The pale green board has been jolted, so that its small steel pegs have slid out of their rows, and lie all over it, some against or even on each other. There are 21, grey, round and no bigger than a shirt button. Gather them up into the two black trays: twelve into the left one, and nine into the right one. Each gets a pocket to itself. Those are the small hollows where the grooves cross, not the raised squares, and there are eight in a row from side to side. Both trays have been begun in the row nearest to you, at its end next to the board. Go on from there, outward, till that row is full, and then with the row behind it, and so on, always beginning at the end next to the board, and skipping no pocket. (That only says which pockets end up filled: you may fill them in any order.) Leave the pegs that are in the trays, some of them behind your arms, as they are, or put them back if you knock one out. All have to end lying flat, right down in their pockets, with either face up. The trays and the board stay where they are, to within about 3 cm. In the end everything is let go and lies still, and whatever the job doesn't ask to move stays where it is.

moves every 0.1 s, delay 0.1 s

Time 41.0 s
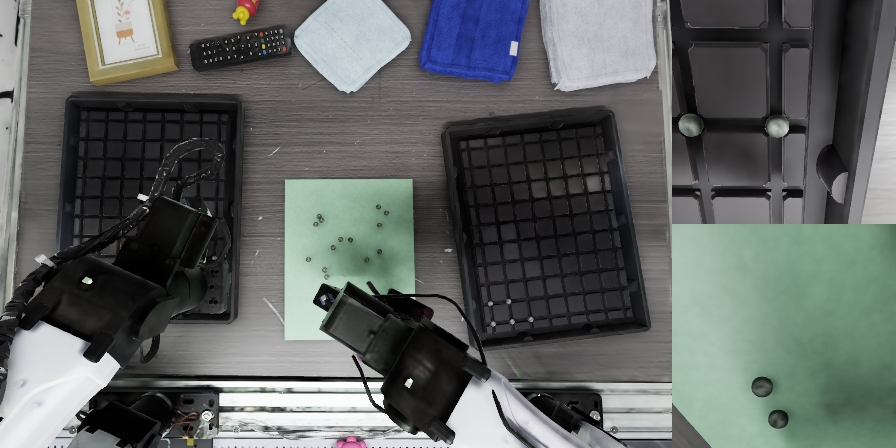C586 R521643223500600499546501589019 L453640239499600498600500499007

hold
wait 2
R499504501 L499503501
R498507500 L499507502
R498511500 L498511502
R497511499 L498513502
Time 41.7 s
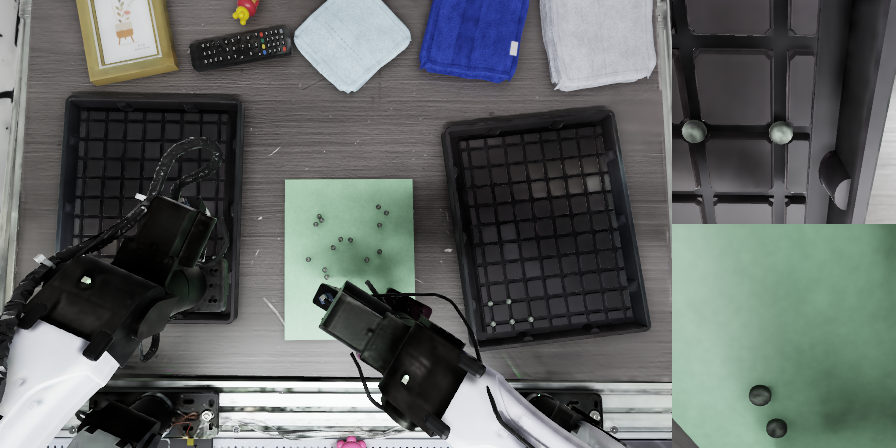C586 R521645224500600499546500589019 L453641239500600499600500500007

R496510499 L498513502
R495508500 L498511502
R495506500 L499509502
R496505500 L500507502
R497504499 L500506501
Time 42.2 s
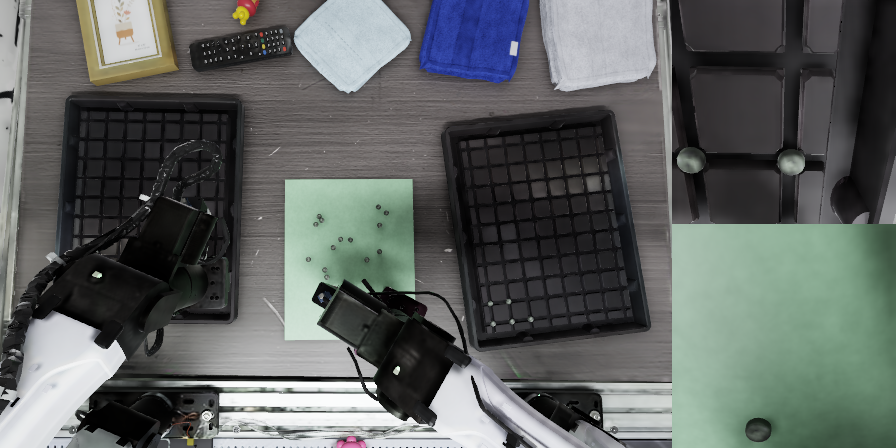C586 R520649224501600499546500589019 L452645239500600499600500500007

R498503499 L500505500
R498502499 L500505499
R498502499 L499504499
R499501499 L499504499
R499501498 L499503499
